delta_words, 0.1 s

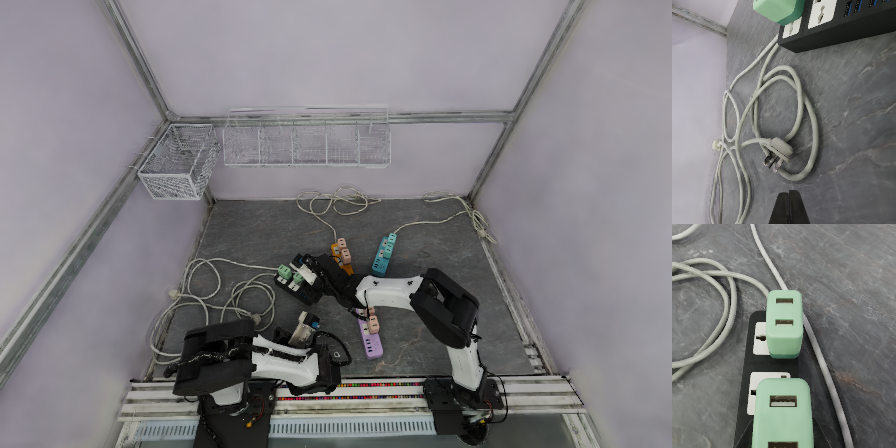R -108 807 420, -67 61 42, 53 0 85, 26. L -167 799 257, -46 45 77, 57 81 -13, 0. Camera 884, 0 77 63, 100 0 0

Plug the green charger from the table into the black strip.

R left 7 up 13 away 5 tipaway 2 tipleft 3 close 26 L right 0 tipaway 0
